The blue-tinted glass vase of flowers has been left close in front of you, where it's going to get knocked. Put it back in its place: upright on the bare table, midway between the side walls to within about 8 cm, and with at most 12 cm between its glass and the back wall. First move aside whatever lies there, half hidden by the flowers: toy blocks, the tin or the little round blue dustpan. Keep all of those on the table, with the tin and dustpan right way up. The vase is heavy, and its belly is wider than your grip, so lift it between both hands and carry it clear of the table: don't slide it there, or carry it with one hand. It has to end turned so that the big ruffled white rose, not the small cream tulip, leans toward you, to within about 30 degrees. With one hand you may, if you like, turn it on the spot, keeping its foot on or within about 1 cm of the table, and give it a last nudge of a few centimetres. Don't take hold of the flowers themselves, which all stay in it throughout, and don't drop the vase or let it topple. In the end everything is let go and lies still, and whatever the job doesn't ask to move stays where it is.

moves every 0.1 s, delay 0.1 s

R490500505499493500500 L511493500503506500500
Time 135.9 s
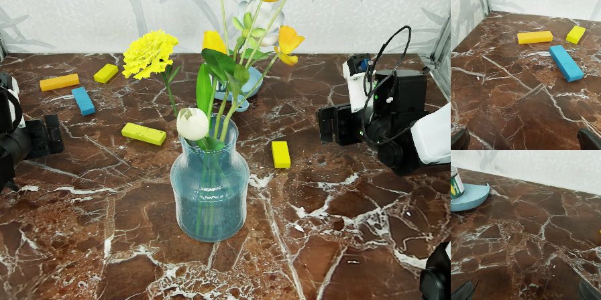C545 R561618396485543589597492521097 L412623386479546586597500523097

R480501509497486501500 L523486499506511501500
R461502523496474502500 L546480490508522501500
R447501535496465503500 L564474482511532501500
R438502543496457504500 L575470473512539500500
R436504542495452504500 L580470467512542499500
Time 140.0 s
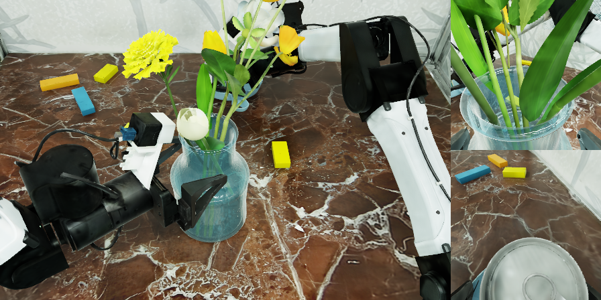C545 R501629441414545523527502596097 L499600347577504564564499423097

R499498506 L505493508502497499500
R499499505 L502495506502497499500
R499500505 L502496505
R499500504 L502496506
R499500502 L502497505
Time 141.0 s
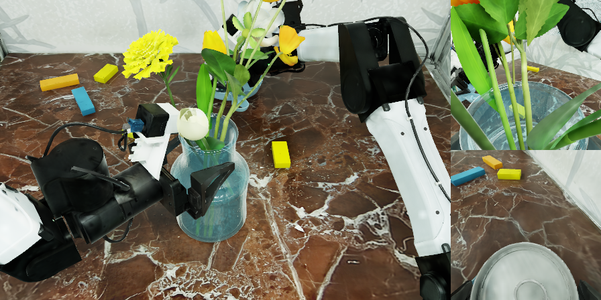C545 R501628443414545526530501596097 L500598349575502566566499425097

R500500499500500500460 L500500500500501501466
R500500499500500500460 L500500500500501500466
R500500499500500500471 L500500500500501500482
R500501499500499500480 L500500499500500500485
R500501499500499500480 L500500499500500500485
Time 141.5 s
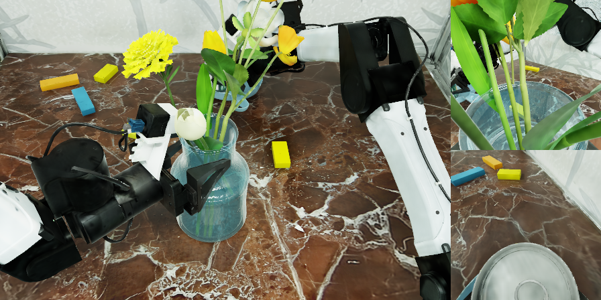C545 R500628443414544526530501596071 L500598349575502566566500425079

R500500499500500500480 L500500500500500500485
R502473500502500500490
R504446500504500501490
R516432505503504501490 L504500494500508500490
R527418510504507501490 L507499488500516500490
R545411520508513502490 L508499485500525500490
R563404531513518504490 L508500481500532500490
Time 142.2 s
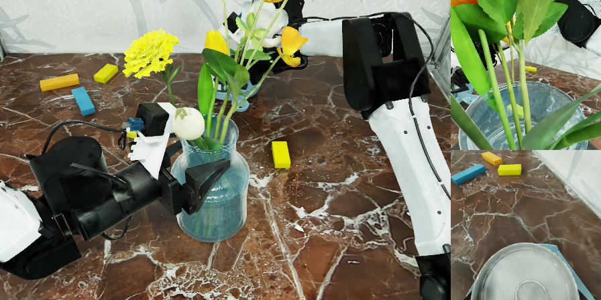C545 R504625442417550526534508594071 L500598349580502560560500420079

R580411536515521504490 L507500481500535500490
R587425536515522504490 L506500481500537500490
R586447532515520503490 L506500480499538500490
R581463528515518502490 L504500479499540500490
R573490525511516502490 L503500478499541500490
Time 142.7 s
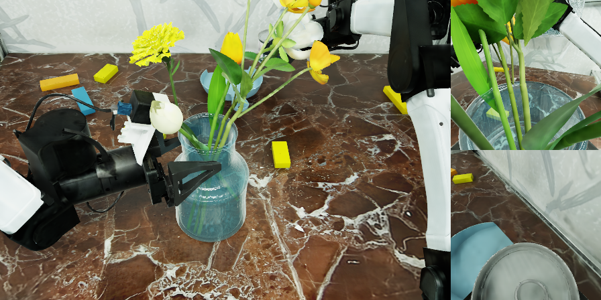C545 R538618453429549550559505580071 L500598349595502530530500405079

R569507526509515501490 L501501478498542500490
R556505526511512501490 L500501481498541500490
R546508524511509501490 L498500484498539500490
R528509516508505501490 L499500491498530500490
R515504511507502501490 L499499498499520500490
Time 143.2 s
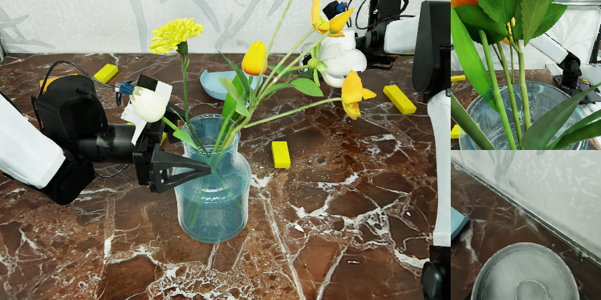C545 R561629459438549562572504569072 L501598348599501488488500401079

R507497508506501500490 L498499498499512500490
R505496506504501501490 L498499498498507500490
R503496504503500501490 L497499498499504500519
R503496504503500501490 L498499499499502500519
R502496504 L498499499498502500515
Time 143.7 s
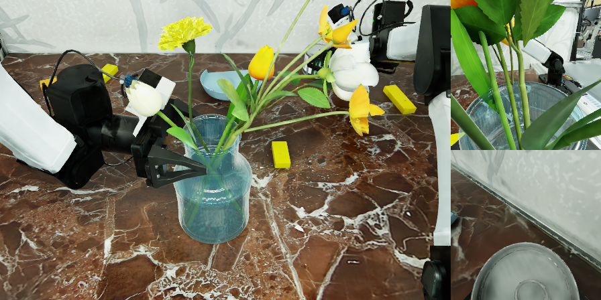C545 R562629460438547563573502569072 L501597348598500479479501402096

R502496504 L498501500497501501500
R501496503 L498502500497500501500
R501496502 L499503501497500501500
R501496502502500500526 L491498501499497501500
R501496501501500500526 L483494502500495500500
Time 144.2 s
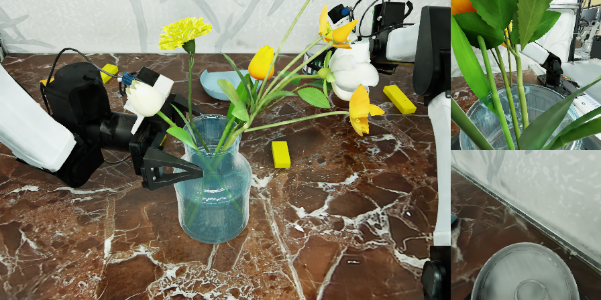C545 R561629461438546564572502569075 L500597348598500478478500402096

R501496501501500500521 L469492505499483501500
L459491504498473502500
L461491500496465503500
L468493500496461504500
L478498498496461504500
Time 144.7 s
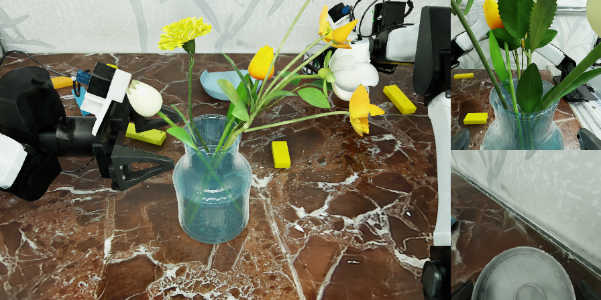C545 R561628461438544565572501569096 L486591347600501508508498400096

L483504499495461505500
L489507501495463505500
L492509501495465505500
L492510504495467504500
L492512506496468504500
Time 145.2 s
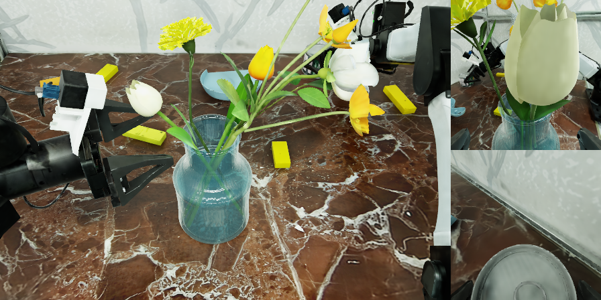C545 R562629461438545564572502569096 L485584341590499543543500410096

R500498501 L492512508496469503500
R500497501 L492511509497470502500
R500498501 L491511510498469501500
L491509510499469501500
L491506509500469499500
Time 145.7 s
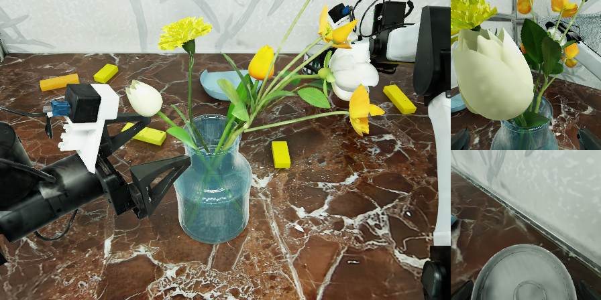C545 R562629461438545564572502569096 L488584338577500564564498423096

L490502509501468497500
L490498508501467494500
L489495507502466492500
L490496506502464491500
L492494505502462490500
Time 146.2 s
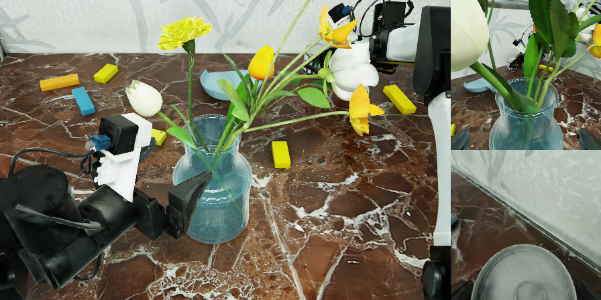C545 R562629461438545564572502569096 L492592337556504583583500444096

L496498502503462491500
L497504499503463494500
L499503497502471495500
L501503496502480497500
L497498497501487497500
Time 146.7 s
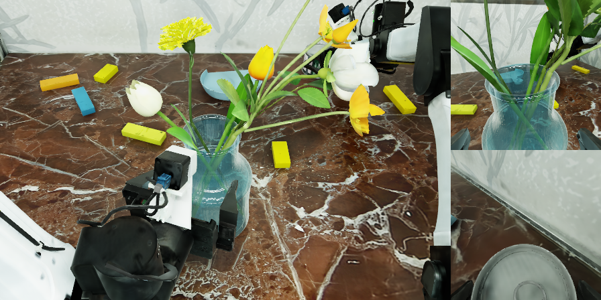C545 R562629461438545564572502569096 L498598336525501597597501475096

L494498498501492499500
L492497498500495501500
L494497498500497501500
L496499498500498502500
L497498498
